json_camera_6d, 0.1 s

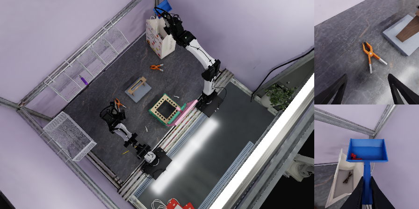R 77 -546 1300, -24 -76 60, 81 -49 -31, 14. L -295 47 1465, -9 -45 89, 99 -13 3, 84. Camera 1498, 0 -27 -96
{"right": {"position": [0.077, -0.546, 1.300], "rotation": [-0.530, -0.416, -0.739, 0.815, -0.492, -0.307], "gripper": 0.014}, "left": {"position": [-0.295, 0.047, 1.465], "rotation": [-0.099, -0.882, -0.460, 0.991, -0.129, 0.034], "gripper": 0.084}}

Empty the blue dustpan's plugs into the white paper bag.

{"right": {"position": [0.077, -0.545, 1.300], "rotation": [-0.526, -0.418, -0.741, 0.817, -0.492, -0.302], "gripper": 0.000}, "left": {"position": [-0.295, 0.047, 1.465], "rotation": [-0.099, -0.883, -0.460, 0.991, -0.130, 0.035], "gripper": 0.084}}
